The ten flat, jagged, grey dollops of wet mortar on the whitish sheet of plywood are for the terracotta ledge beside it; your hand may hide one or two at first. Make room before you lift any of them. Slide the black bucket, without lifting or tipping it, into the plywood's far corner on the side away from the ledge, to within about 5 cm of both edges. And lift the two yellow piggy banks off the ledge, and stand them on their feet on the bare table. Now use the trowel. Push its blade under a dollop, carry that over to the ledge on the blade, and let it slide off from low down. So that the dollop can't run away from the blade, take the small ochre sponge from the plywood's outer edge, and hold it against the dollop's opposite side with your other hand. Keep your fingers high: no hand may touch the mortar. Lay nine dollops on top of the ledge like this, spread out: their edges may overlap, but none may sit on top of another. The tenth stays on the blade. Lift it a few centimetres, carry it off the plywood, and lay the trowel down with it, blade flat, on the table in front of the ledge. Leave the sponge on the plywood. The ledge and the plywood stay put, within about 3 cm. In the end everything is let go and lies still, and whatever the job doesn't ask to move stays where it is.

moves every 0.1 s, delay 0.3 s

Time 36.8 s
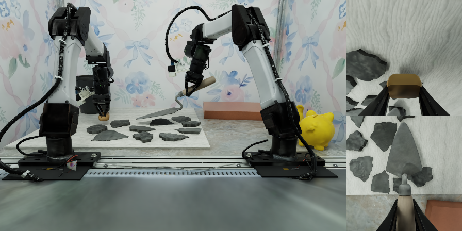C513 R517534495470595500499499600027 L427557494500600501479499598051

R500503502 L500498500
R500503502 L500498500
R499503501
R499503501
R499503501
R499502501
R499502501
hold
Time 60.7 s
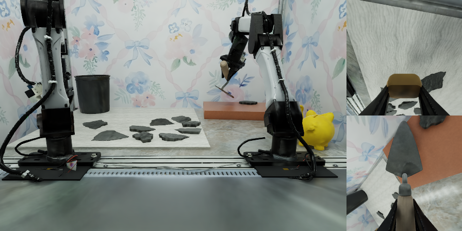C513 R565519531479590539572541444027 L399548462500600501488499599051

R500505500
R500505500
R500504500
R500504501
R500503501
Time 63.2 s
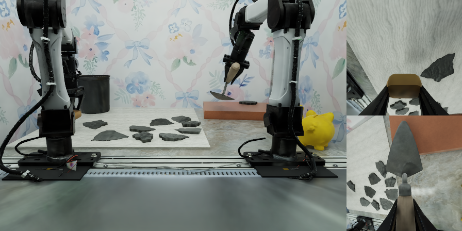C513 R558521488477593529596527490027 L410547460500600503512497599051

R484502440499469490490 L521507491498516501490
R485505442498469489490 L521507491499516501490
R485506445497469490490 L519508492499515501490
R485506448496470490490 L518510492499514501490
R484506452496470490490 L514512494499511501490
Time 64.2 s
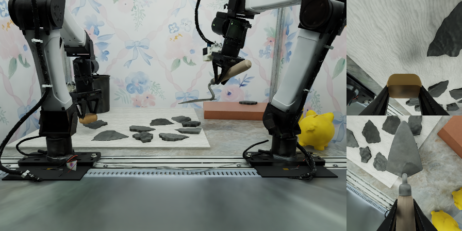C513 R540518452478596517575505566027 L425550456501600503543497590051

R468501471497472490490 L503516496
R463500475498473491490 L503516496
R461505477498476492490 L502514497
R461509478498480492490 L501512497
R470517482497487493490 L501510497
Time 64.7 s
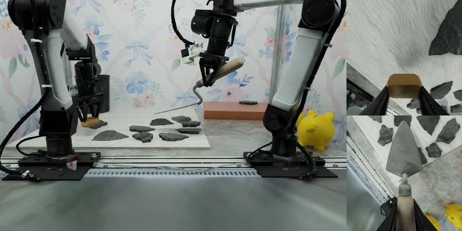C513 R526518440482598508543500590027 L426553456501600503545496589051

R478520486498493495490 L501510496497500501490
R488518490498498496490 L501510495497500501490
R493516492498500497490 L500510494496500501490
R499515492497501496490 L500508495497500501490
R503514492497502495490 L499505497
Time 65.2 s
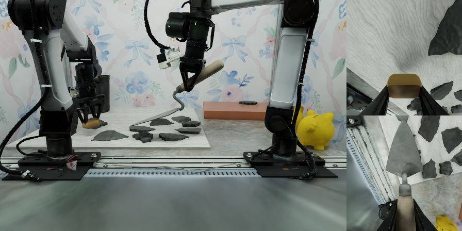C513 R513521435485599505525498597027 L426554457501600504546496589051

R504512492497502495490
R505511492497502495490
R505511492496501495490
R506511492496501494490
R505509493497501495490
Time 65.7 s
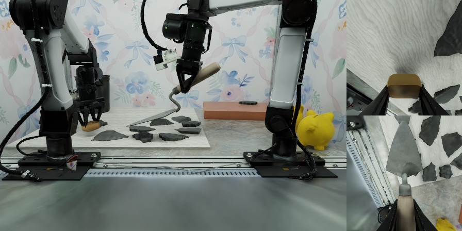C513 R511522435484599506524498597027 L426556455501600502546498589051

R505506494497501496490
R505503496498501497490
R504501497
R502500498
hold
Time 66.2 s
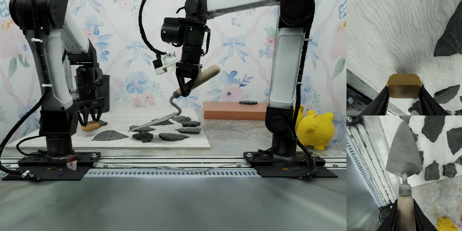C513 R512525434488599504526499597027 L426556455500600502546498589051

hold
hold
hold
hold
R493505502500499501490 L500505501
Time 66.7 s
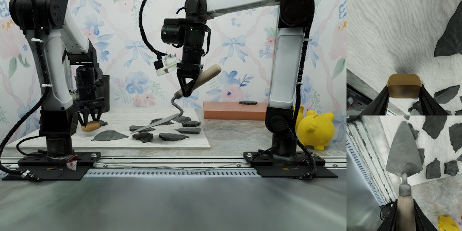C513 R512525433490599503526500597027 L426557455500600502546498589051

R488512504501499502490 L500510501
R487516504 L500514500
R487517503501499502490 L500515501
R491511503 L500513502
R493505503 L500511502
R496503502 L500506503
R497502502 L500503503
R498502502 L502501503
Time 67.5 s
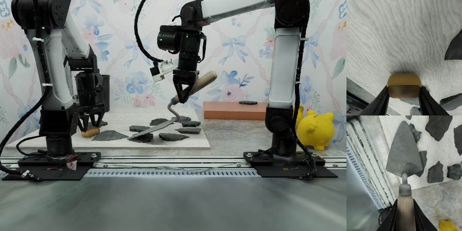C513 R509530434490599503525500597027 L426562454500600500546500589051

R498502502 L504501502
R497506502 L504501501
R496509502 L504501501
R489504505501500502490 L504501501
R484497507502501503490 L504501500
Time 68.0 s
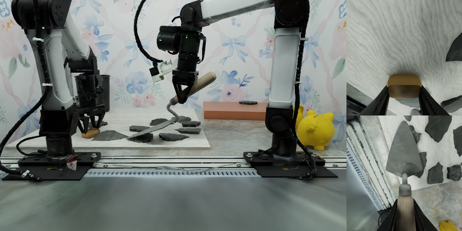C513 R509531434489599503525500597027 L426563454500600501546499589051

R479496508 L505500500
R475496508501500503490 L507498500501499498490
R471493507501500505490 L510499499
R468491507501500509490 L513501498500501498490
R466490506501500510490 L511501497
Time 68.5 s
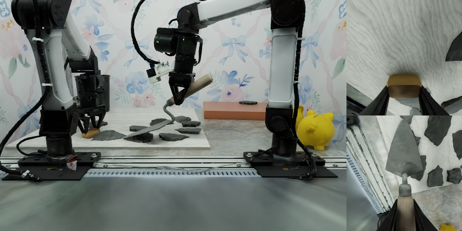C513 R505532435489599503525500597027 L427563454499600501545499589051

R464488506501500511490 L510501497500500497490
R459488508501500510490 L508501497499500496490
R457488509501500510490 L508501497499500496490
R456489510501500510490 L508497497499500496490
R458490509501500510490 L508494496499500496490
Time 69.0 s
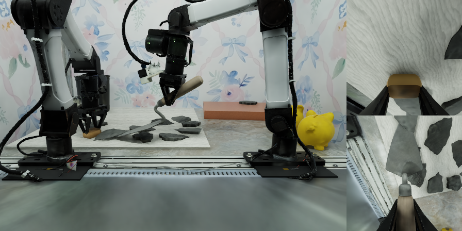C513 R496533437486599503525501597027 L427563454496600502546500589051

R460490509502500509490 L508489498500500496490
R459489509502500509490 L507484500500501496490
R462488509502500508490 L506482501500501497490
R465490508501500508490 L506481502501501497490
R472490507501500507490 L505484500500501497490
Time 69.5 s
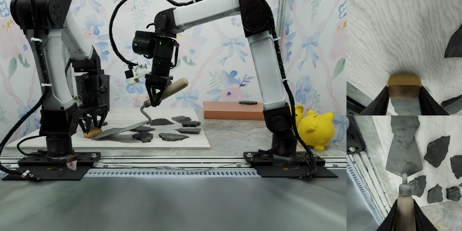C513 R485534439484599503525501597027 L428562454497600502545500589051

R477491505501500506490 L505487498499502497490
R480487504501500507490 L496482498499503497490
R481484504502500508490 L488477500499504497490
R483477507504500515490 L479467504500503498490
R486470510507500521490 L473461507501502499490
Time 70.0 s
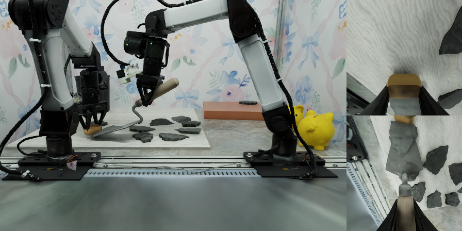C513 R479534441484599502524502597027 L428559454498600501546500589051

R495476507508500524490 L477469507
R505478503508499527490 L483480504500502499490
R506488502507500522490 L492489499499503499490
R502497503506501517490 L496492500
R490493507506500514490 L498492502
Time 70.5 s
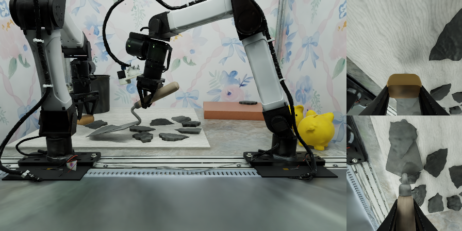C513 R482536440475597505524501597027 L420550456500600502544498590051

R484487509505500513490 L498492503
R482478510505500513490 L498492504
R484477509505500512490 L498492504
R486478508504500511490 L498494503
R488478508504500510490 L499497501
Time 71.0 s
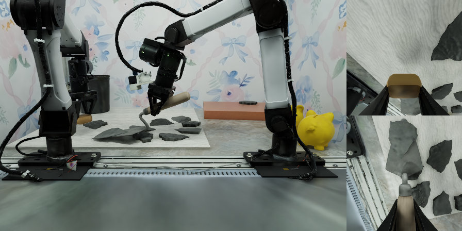C513 R486541438470595507525501597027 L420549455500600500545499589051

R489480507504500510490
R491482506503500508490
R493488504502500506490
R496496502
hold
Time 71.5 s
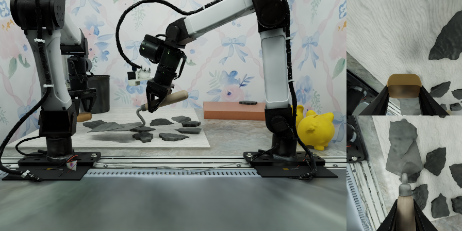C513 R484537440463593510525500597027 L419548456501600501546499589051

hold
hold
hold
hold
hold
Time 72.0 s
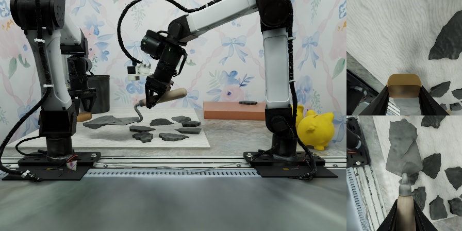C513 R483535441461591511525500597027 L419548456501600501546499589051

R509501505501505499490
R518500510502509499490
R534500512501514497490
R547499513501518496490
R553496515501522496490
R556496517501524496490
R556498518500525496490
R555500519500525495490
R553501520500525495490
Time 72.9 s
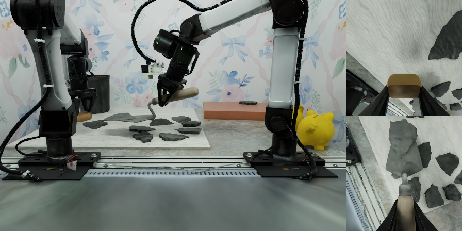C513 R497533445463591518542499591027 L419548456501600501546499589051

R550501520500524495490
R548501521500524495490
R547501522500524495490
R543495527501525496490
R540489531502525498490
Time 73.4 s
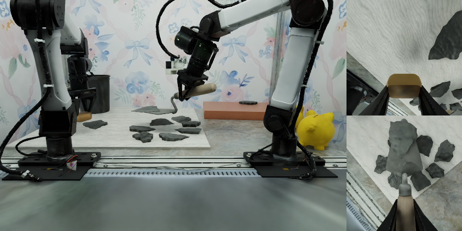C513 R514531454469591527566500575027 L419548456501600501546499589051

R538494533501525496490
R536497535500524495490
R533497538501524496490
R533500540500524496490
R532500545501525498490
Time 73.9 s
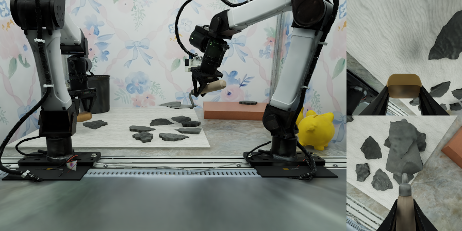C513 R528528466478591535585500553027 L419548456501600501546499589051

R529497551503525500490
R527497553503524502490
R525498553503524503490
R525499554502524504490
R525501554501523504490
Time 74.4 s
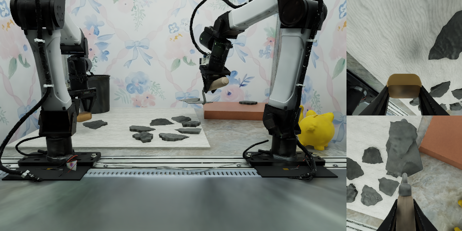C513 R539528482487591539597502526027 L419548456501600501546499589051

R527503552498524504490
R529505549496524503490
R529505551495524502490
R530506550495524502490
R528506552494523504490
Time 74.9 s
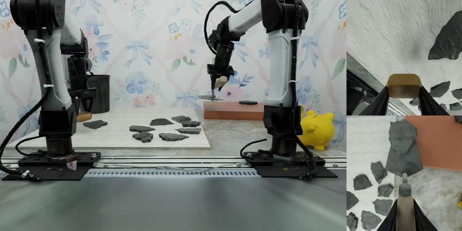C513 R550528503493591542600509497027 L419548456501600501546498589051

R527505554494523507490
R523503539492518512490
R519503523491513516490
R512504503490507515490
R506504496491504513490
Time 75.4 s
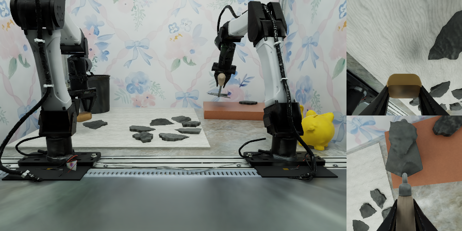C513 R561527529493590542593521469027 L419548456501600501546498589051

R499507494493501508490
R495509494494500505490
R495510495494500502490
R498510496495501500490
R499506495492502506490
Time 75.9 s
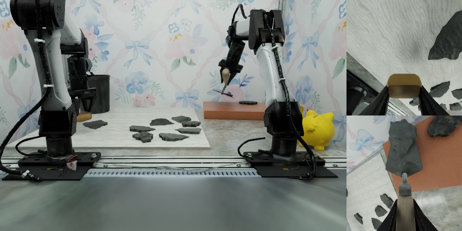C513 R564525530483590539588532464027 L419548456501600501546498589051

R499501494489502513490
R502496498490503517490
R507493500491504518490
R499493496494503511490
R487494493497501505490
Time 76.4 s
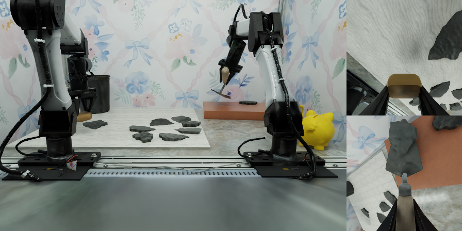C513 R564524532475590536584539461027 L419548456501600501546498589051

R473498487497500502490
R465498485497499501490
R463492484
R466485486
R469479487503501496490
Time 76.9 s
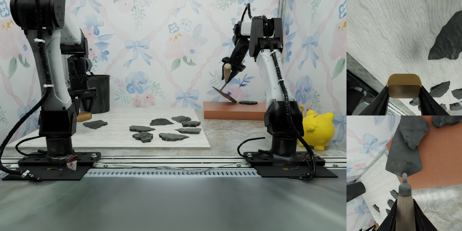C513 R562524532469589533578544456027 L419548456501600501546498589051

R469479486503501494490
R473486485500501494490
R479492485498501496490
R491493488498502497490
R500495490498502497490
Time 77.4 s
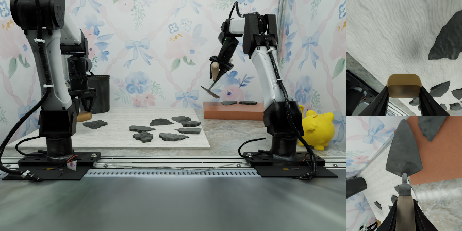C513 R547521529469589534581543460027 L419548456501600501546498589051

R505495491498503497490
R505494491498502497490
R504494491498502497490
R504494491498501497490
R503496492
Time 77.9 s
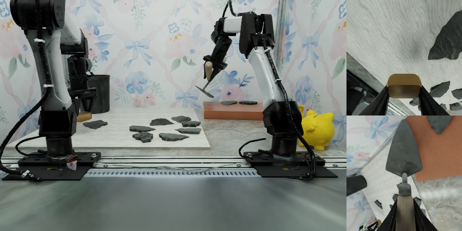C513 R543520528469589533581543459027 L419548456501600501546498589051

R502497494
R501497496
R500496498
R500496500
R500496500
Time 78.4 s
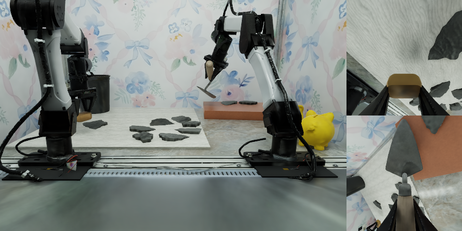C513 R544520526472591531581540457027 L419548456501600501546498589051

R500498501
hold
hold
R499502501
R499501501
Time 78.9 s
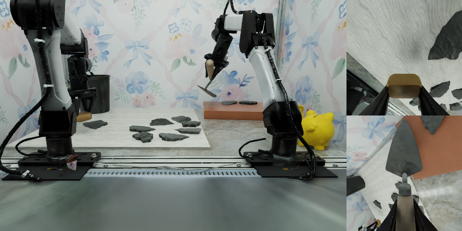C513 R545519525472591532581540458027 L419548456501600501546498589051

R499502501
R499502501
R499502501
R500501501
hold
hold
R499502501
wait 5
R498503487501495498490 L505500505500499500490
R497504475503490496490 L510501510500498500490
R495505449503482493490 L519501519
R492498432505476490490 L525500525
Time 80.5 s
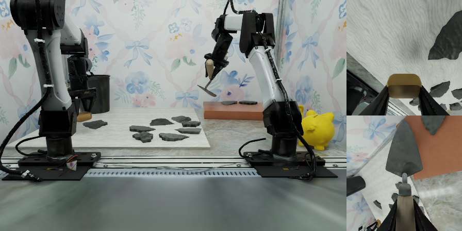C513 R545519526472590533581540458027 L419548456501600501546499589051

R490493427507472489490 L528500529
R490494428508470489490 L528500529502496500490
R493498433507470488490 L529501528501496500490
R496505434505471487490 L529501527501496500490
R497506437503471486490 L529501527501496500490
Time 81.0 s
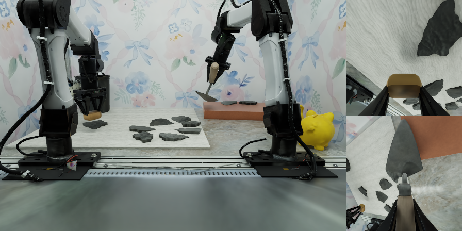C513 R541520495473593526594532486027 L429548466501600501547499588051

R497506438503472486490 L529500526500496500490
R497506439503472486490 L529500527500496500490
R499508438502472486490 L529501526500497500490
R501512440501472487490 L528504523
R503514442501473487490 L527506521
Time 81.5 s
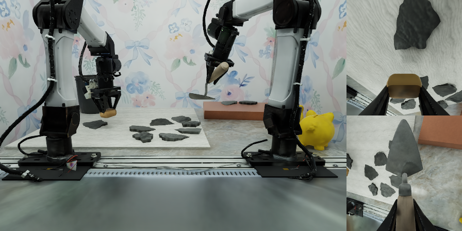C513 R537519470475594524595519524027 L441548479501600502545497589051

R504518445501474488490 L521511514
R504520447502474489490 L515515508
R502521451502474490490 L508517501
R500520455503475491490 L506516501
R494522462503477492490 L505513501
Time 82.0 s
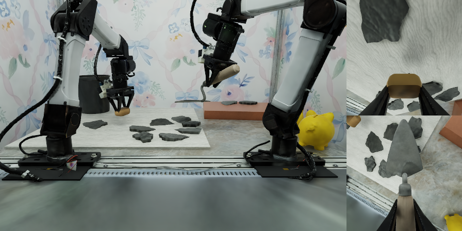C513 R535521450475594522583510555027 L449551486502600502545498589051

R490525467503480492490 L504512499
R488527480502488493490 L503511496
R488528490501494494490 L502510494
R491524500501500496490 L502509493
R493521503500502496490 L501509493
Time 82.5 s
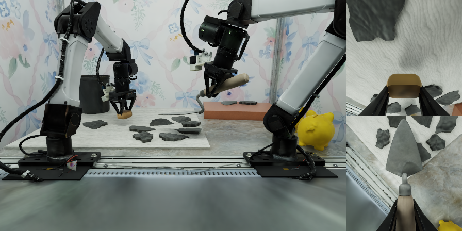C513 R531528432474595516560503580027 L451554489502600503543496590051

R496515503500503496490 L501508494
R499511502500502496490 L500505497
R501510502500502496490
R503510501500502495490
R504510501499502495490
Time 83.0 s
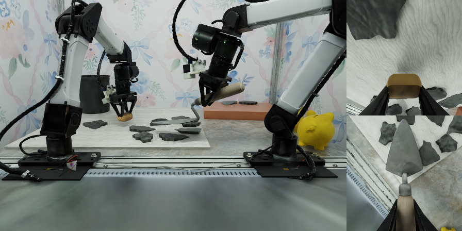C513 R527532431473595517559502581027 L451556487501600501543499590051

R504510501499502495490
R504509501499502495490
R503506500499501497490
R502502500
hold
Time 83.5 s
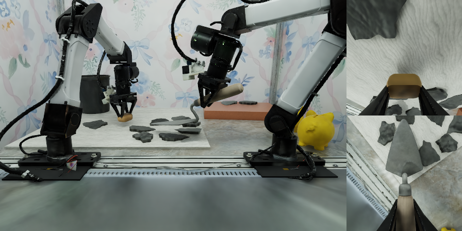C513 R527534432476596517560501580027 L451556487501600501543498590051

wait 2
R498507504 L500505500
R494514509 L500510500501500500490
R493518509 L500515500
R492518509500500500490 L500516500
R493509506 L500514502
R495504504 L500512503501500500490
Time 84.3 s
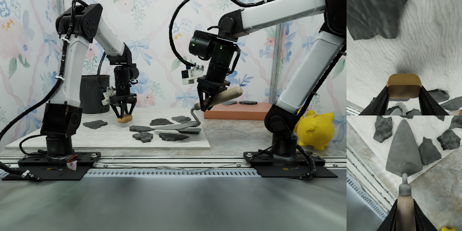C513 R527538433479596516561500579027 L451559486501600501543499590051

R498502502 L500507504
R500502502 L500504504
R500502502 L502500502
L504499501502500499490
R498505500 L504500499501500499490
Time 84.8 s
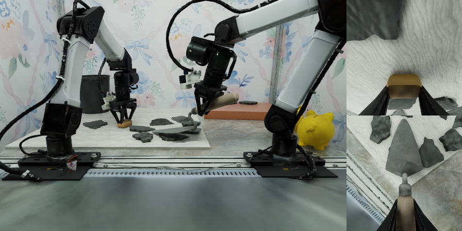C513 R526540434478596517561500579027 L451562486500600501543499590051

R496509500 L503501499500500500490
R490503505500499502490 L503500499
R484495508501499503490 L502500499
R482494511 L505496499501500498490
R479494513 L508491498503499497490
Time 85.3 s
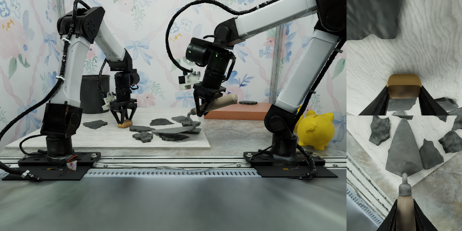C513 R524542435477596518561500580027 L451563486500600502544499590051

R477493516 L511492496502500497490
R477491516 L514492494502500497490
R478486516500499501490 L512497493500500497490
R479482515499499500490 L508501493498500498490
R473481519500500502490 L505501495498500498490
